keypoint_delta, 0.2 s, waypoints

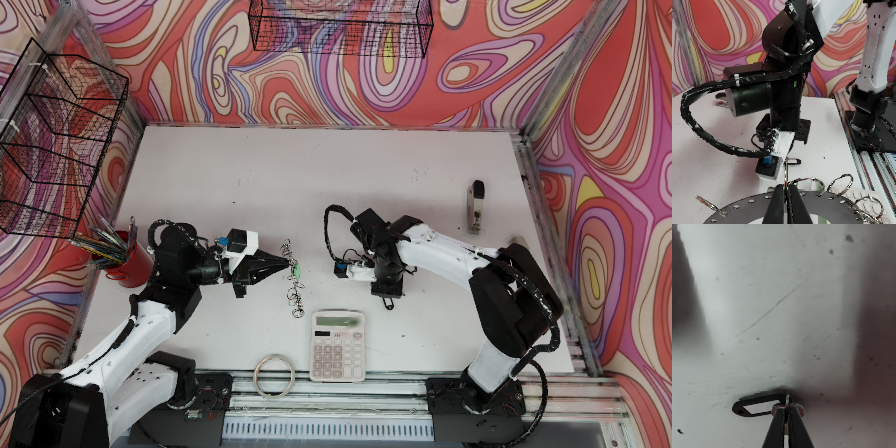R 121 896 350, 0 100 0, 13 0 99, 2. L -94 714 325, 99 8 12, 13 -3 -99, 1. Camera 932, 1 87 50, 100 -1 0

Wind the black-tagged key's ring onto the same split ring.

R506454495487500514488499505 L504498501499501505500504496
